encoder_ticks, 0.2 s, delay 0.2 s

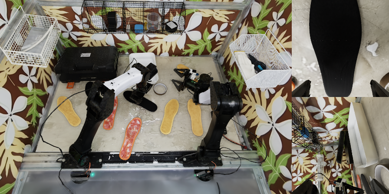R joints -4 117 46 64 -52 90, 459 -195 119, 65 76 -7, -11 0 -99, 84. L joints -42 133 116 -72 -1 -99, 350 5 56, 4 -1 -100, 84 -54 3, 88. Camera -147 8 871, 52 -3 -85, -2 -100 2
2002,3378,2575,2778,1456,3069,84,1573,3559,3373,1234,2042,926,88

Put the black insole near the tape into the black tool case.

2002,3378,2575,2778,1456,3069,85,1554,3593,3419,1197,2058,910,88
